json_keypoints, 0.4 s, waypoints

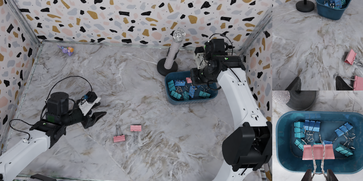R 458 -257 165, 34 7 -94, 19 -98 0, 20. L 311 139 128, 50 -71 -50, -79 -61 7, 50. Camera 24 -8 873, 46 1 -89, 6 -100 2
{"right": {"points": [417.2, -264.8, 277.9, 454.1, -237.2, 165.3, 461.5, -276.4, 165.2]}, "left": {"points": [251.1, 224.0, 187.7, 283.0, 117.4, 130.7, 338.6, 159.8, 125.5]}}

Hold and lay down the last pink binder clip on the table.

{"right": {"points": [349.9, -158.2, 307.2, 391.2, -89.2, 216.5, 409.1, -116.9, 209.8]}, "left": {"points": [305.7, 149.5, 241.4, 364.2, 47.1, 202.7, 408.8, 92.4, 202.3]}}
